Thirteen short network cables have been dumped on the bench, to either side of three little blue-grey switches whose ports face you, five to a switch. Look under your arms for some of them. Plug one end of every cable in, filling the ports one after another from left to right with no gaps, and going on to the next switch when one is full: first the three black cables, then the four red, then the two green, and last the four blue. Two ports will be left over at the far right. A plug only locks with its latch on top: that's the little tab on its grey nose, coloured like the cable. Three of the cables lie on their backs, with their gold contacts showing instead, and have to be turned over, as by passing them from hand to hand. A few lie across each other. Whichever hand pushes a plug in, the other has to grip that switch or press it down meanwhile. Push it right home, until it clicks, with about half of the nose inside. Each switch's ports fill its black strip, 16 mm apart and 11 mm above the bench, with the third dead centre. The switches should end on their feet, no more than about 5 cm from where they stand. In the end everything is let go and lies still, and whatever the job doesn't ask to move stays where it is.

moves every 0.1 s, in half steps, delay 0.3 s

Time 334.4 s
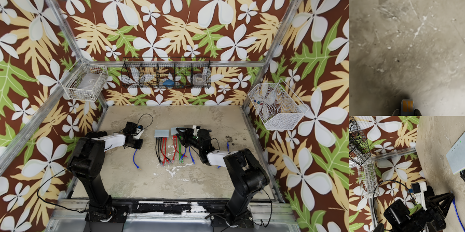C549 R501679371425516565499597474042 L438720373513592536595500468011

L507352496499498491490
L514362485492496484490
L530382475483494471490
L544394469476492461490
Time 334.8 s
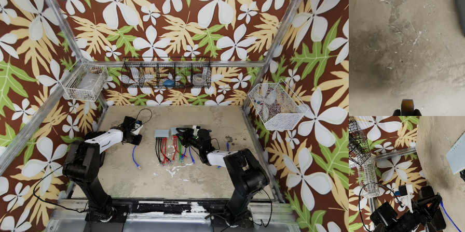C549 R501679371425516565499597474042 L438706375513592538595500468011

L556420469473490451490
L564446471471490447490
L567478472470490446490
L568494478469490444490
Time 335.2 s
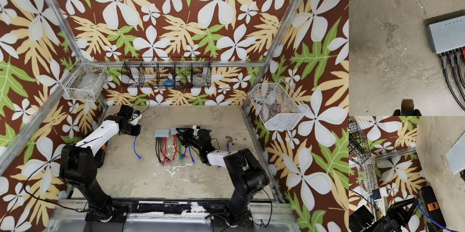C549 R501679371425516565499597474042 L443687377522590537595488471011

L572496485472490442490
L575490490476490440490
L577486496480490440490
L577488496478490441490
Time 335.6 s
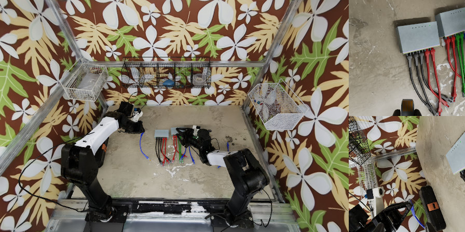C549 R501679371425516565499597474042 L452684375541587528591463480011

L576488499477490439490
L577486500479490438490
L577484500481492437490
L578480502482492439490
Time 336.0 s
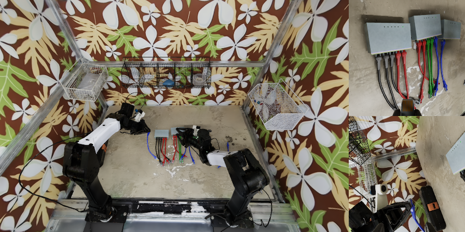C549 R501679371425516565499597474042 L459683375558578524581443490011

L578476505484492438490
L576472506485492439490
L574470507486492438490
L572466508486492438490
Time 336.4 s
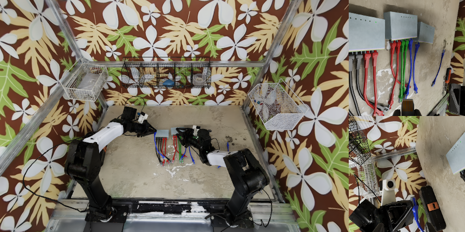C549 R501679371425516565499597474042 L470684375576561522561421505011

L568464508489494439490
L561462508492494444490
L549458508495496452490
L541456506499498459490
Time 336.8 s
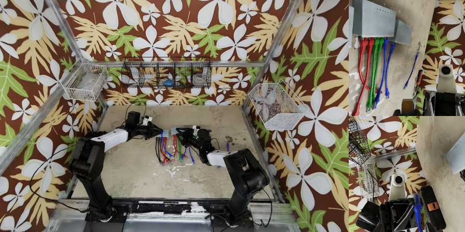C549 R501679371425516565499597474042 L480685376588542524539409518011

L533458504500498465490
L527466498501500471490
L523474496501500474490
L519480496501500478490
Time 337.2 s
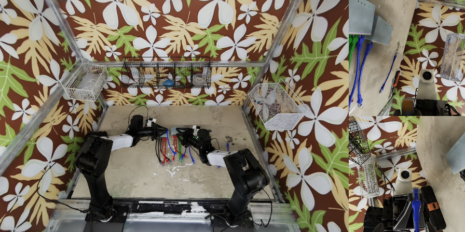C549 R501679371425516565499597474042 L487684378593525527518405525011

L517484497500500481490
L517484497500498481490
L511486498502498487490
L506488499502500492490
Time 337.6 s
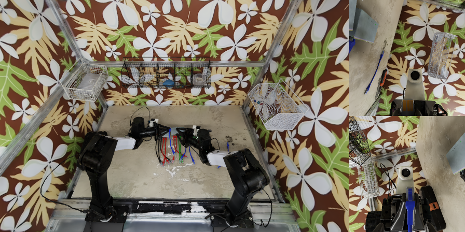C549 R501679371425516565499597474042 L491682378595515528507404527011

L502488499504500495490
L501492497
L501494497
L501494497
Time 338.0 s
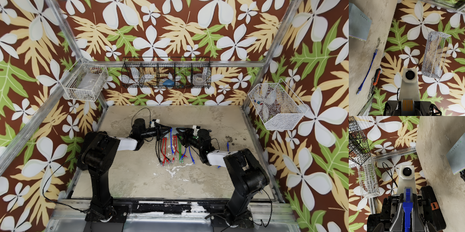C549 R501679371425516565499597474042 L493681378595511528502404529011

hold
hold
hold
hold
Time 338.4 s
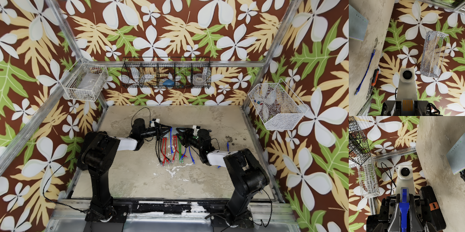C549 R501679371425516565499597474042 L493680378595509528501404527011

hold
hold
R494500501
R487500501
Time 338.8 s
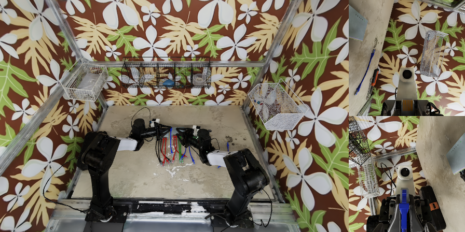C549 R501679371425516565499597474042 L493680378596509528501404527011

R478500502
R474500504
R475500508
R478494513
R480490514
R481488516
